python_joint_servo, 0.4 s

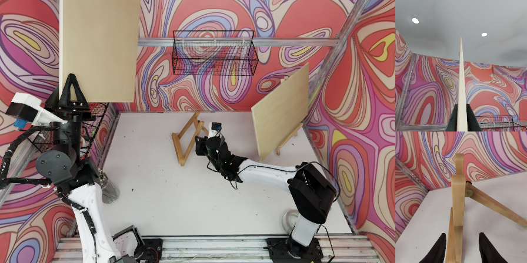R joints 50 104 66 17 24 35, 392 48 195, 87 38 -31, 23 -87 -43, 42. L joints 28 56 66 44 27 -34, 244 352 613, 68 -14 72, -25 -97 4, 8. Camera -130 62 879, 64 0 -77, -1 -100 -1
right.servo_j([0.878, 1.808, 1.160, 0.291, 0.424, 0.614])
right.gripper.move(0.042)
left.servo_j([0.482, 0.976, 1.144, 0.765, 0.470, -0.599])
left.gripper.move(0.008)

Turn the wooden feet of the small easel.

left.servo_j([0.488, 0.976, 1.158, 0.814, 0.437, -0.611])
left.gripper.move(0.000)
